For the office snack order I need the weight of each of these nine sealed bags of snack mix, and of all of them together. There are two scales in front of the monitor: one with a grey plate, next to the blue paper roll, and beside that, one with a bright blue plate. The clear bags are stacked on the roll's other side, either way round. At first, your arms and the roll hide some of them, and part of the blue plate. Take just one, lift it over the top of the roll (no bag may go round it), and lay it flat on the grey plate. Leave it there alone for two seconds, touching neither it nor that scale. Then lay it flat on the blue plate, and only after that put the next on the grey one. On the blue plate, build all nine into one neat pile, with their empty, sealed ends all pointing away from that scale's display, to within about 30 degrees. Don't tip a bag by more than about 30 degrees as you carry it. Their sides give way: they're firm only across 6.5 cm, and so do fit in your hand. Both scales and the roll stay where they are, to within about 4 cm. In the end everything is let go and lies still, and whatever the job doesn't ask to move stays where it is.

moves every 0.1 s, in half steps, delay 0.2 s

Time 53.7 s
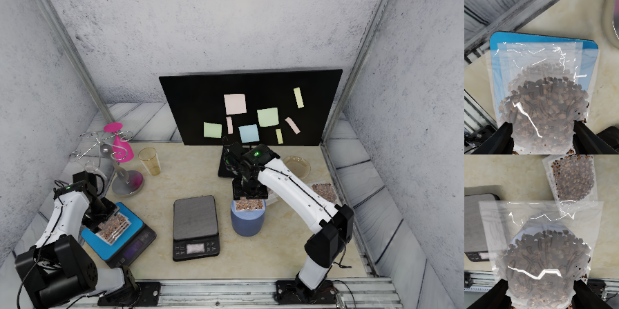C548 R514668346498599515600501506060 L381694334486599509550499587057

R502488499 L490490499
R502490499 L490490499
R502494499 L494492500
R501496498 L495492503
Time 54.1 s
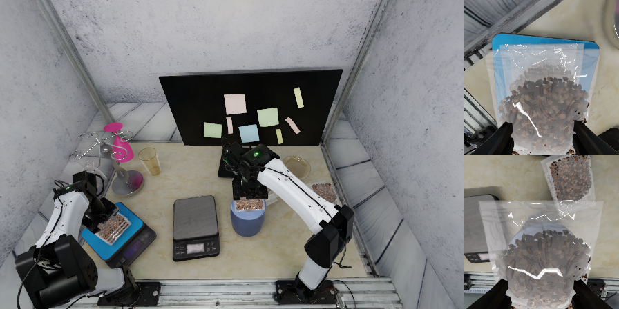C548 R514668346499599516600500506060 L381694334485598509550500587057

R501496498 L497492503
R501496498 L499494504
R501496498
R501496498
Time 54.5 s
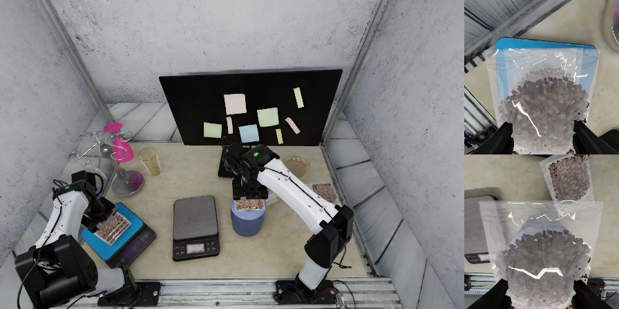C548 R514667346500599517600499505059 L379693335483598509550501587057

R501496498
hold
hold
hold
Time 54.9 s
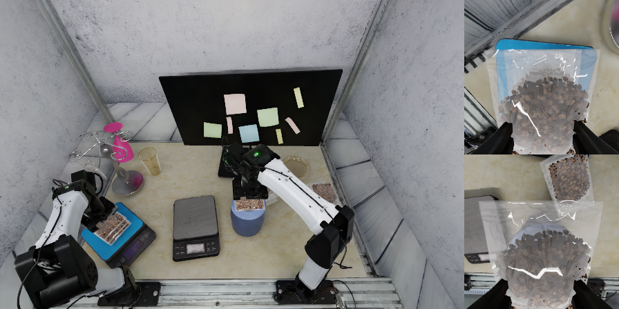C548 R514667346500599517600500505059 L379693335483598509550500587057

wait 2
R479502500 L500514500
R458502502499498502490 L498526501
R415504504499490502490 L500526500
R384514511498486499490 L501524498
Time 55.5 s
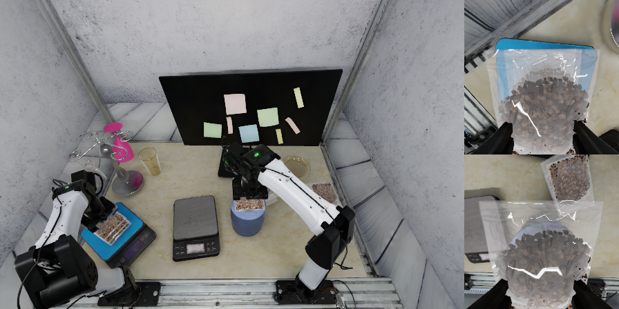C548 R514667346499598517600500505059 L379693335483598509550501587057

R358530514499478498490 L501516498
R350538514499474498490 L501514498
R352546514500470500490 L501514496499500498532
R356554515502468501490 L501512496499498498532
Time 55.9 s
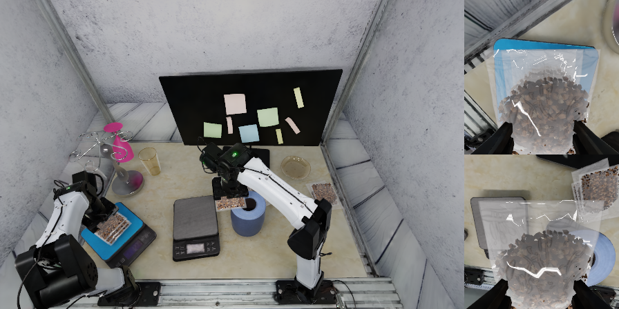C548 R497665346494598519599503515059 L379694335483598510550500587057

R366582514499464496490 L501508498501500498527
R373606514498462493490 L502506499
R395638515497464491490 L506484493497500497500
R414656514495466490490 L510458488495500496500
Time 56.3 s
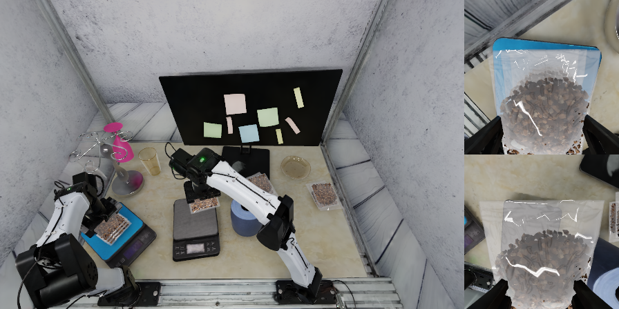C548 R473670348488597521595505531059 L379696335483598509549500587087

R445660511495472494490 L505434497499500498500
R459658511496478499490 L500420506502500501500
R480634503494484498490 L501442502
R485586500497490503490 L506470495
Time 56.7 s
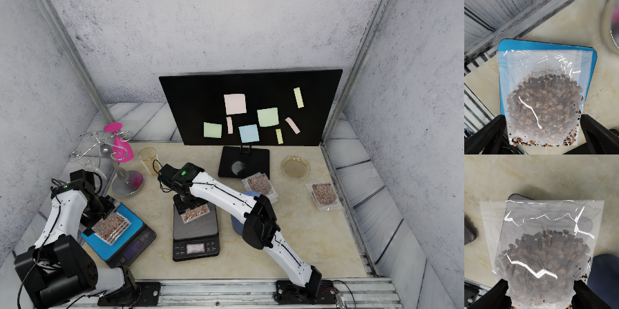C548 R461694348493598516589498546059 L379691335483598509549500587087

R480542504500494508490 L510490488
R484522506500496508490 L507494492
R487512502498496506490 L506492495
R492512500 L505492497
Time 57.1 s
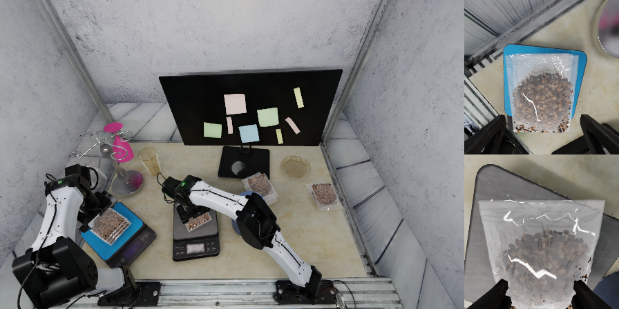C548 R461707348495599514587497550059 L379686335482598510549500587087

R496512499497498503528 L502492499
R497512497498498501528 L501492502
R499512498498498501525 L499494502
R499506498
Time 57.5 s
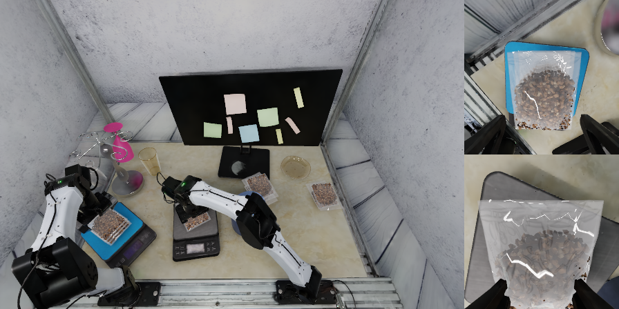C548 R460707348494599515587498550074 L379686334483598509549501587087

R501506498
R502506499
R515480492495500494500
R525456487493502489500
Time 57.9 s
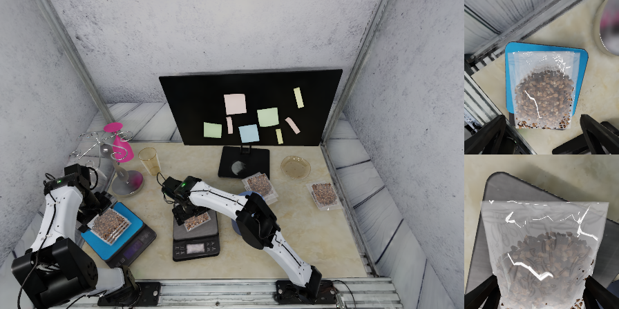C548 R460708348492599515586499551086 L379685335483598509549501587087

R533402493494506492500
R539356501499510496500
R573352514500514500500
R609368518501518498500
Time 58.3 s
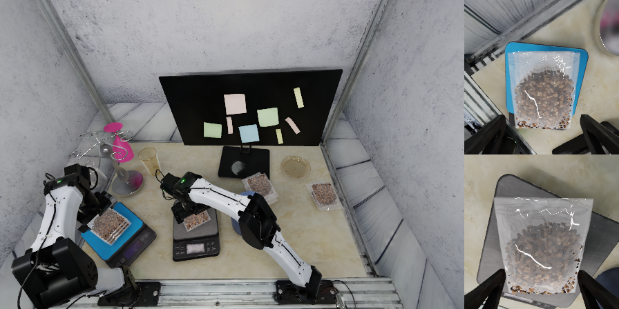C548 R460702347493599513586499551086 L379685335483598509549501587087

R655404526498524493500
R670414532499524496500
R676436532499520496500
R671452535501516496500
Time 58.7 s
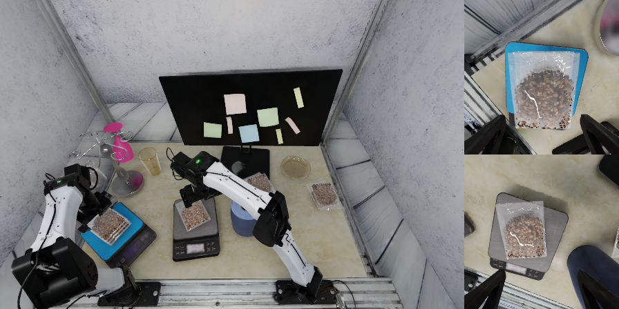C548 R471681351491598515590501544086 L379685335483598509549501587087

R669474534499510496500
R667486535501504496500
R667492535502502499500 L526500504502494499500
R664494537 L553500505501490498500
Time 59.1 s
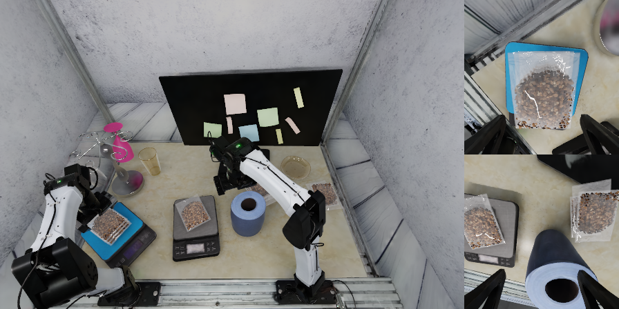C548 R505672357496599515595499531086 L379685335483598509549501587087

R662496538504498501500 L603502512501488498500
R659500539504498501500 L634504511498486499500
R658508539504498501500 L653508510498496499500
R658514537504498501500 L655512507496502501500
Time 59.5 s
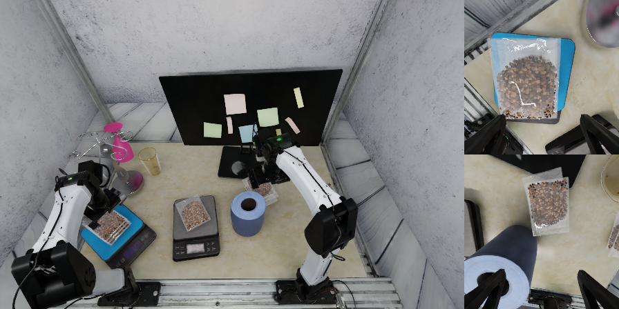C548 R535672363498599514597498524086 L390684338484598512551498586087

R658516537504500501500 L652514510495514503500
R658518539504500501500 L652516516494526505500
R656530543504500501500 L651516524498534506500
R655544548502500501500 L652516529500540506500
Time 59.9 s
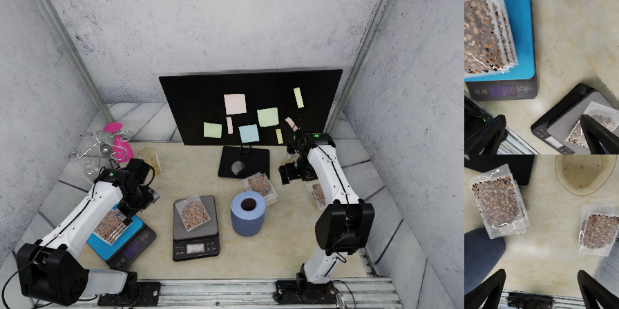C548 R564674368499599515599499516086 L419685341488598513563498578087

R651558553504500501500 L649522532503538505500
R646566556506500502500 L650528536505536506500
R604568542503498503500 L611540527503524505500
R566570530501498504500 L576546519502514507500
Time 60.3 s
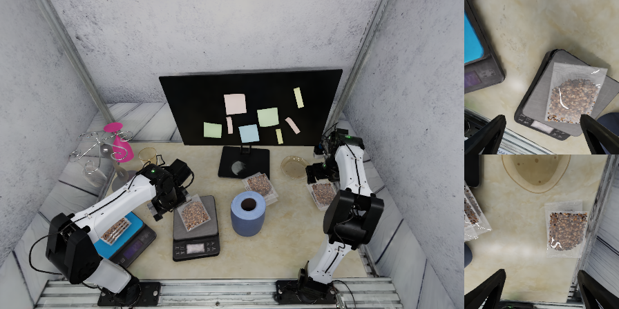C548 R591682372500599515600499510086 L447688345491598515581499559087

R528546519 L531534509502504507500
R502528515 L508520509503500505500
R499518510 L498508508503498505500
R498516508 L494508507503498505500
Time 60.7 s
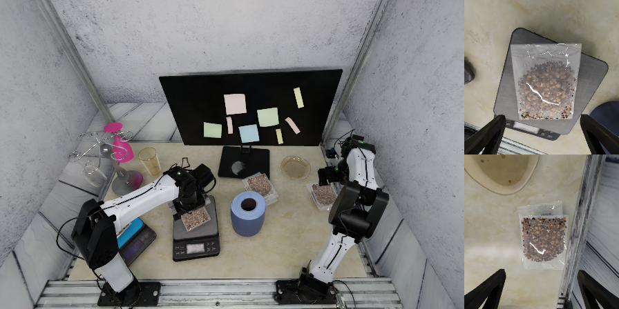C548 R603690375500599516600499508086 L460693347491598515586500550087

R496516505 L493508504500498506500
R497516503 L493508504500498506500
R497514503 L493508502500498506500
R499510502 L496506501
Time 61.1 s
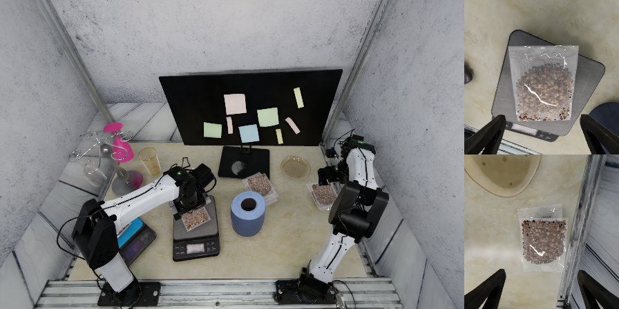C548 R603690376499599517600499509086 L460693347491598517586499550087

L496504501
R499496502
R499496502
R499496502
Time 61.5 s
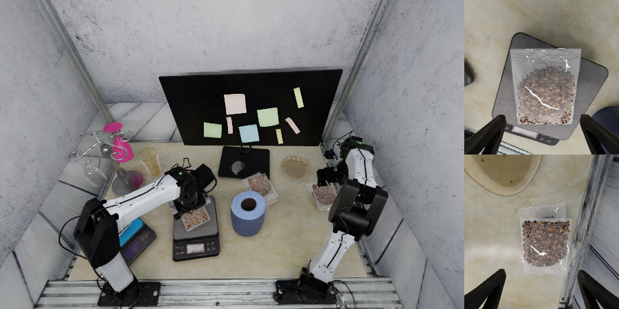C548 R603692376497599515600501510086 L459694348489598517586501551087

R502496501
R502496501
R502496501
hold
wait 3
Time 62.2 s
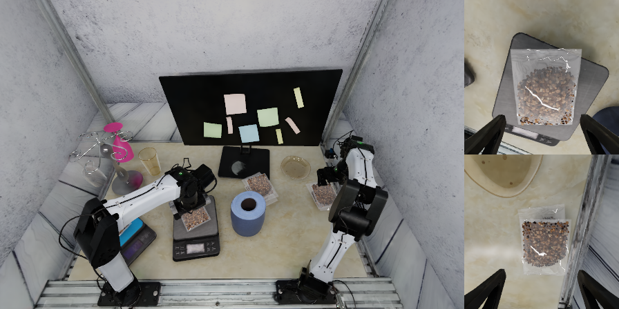C548 R603692377498599516600501510086 L459694348489598517586501551087

R508518509502500499500 L505530506
R515536519505500497500 L509558513500502500500
R511560514502500499500 L509576511
R503580503498500501500 L506580508
R501564496 L506550508
R504536501 L507524511506502493500
R507540506 L508508509506502495500
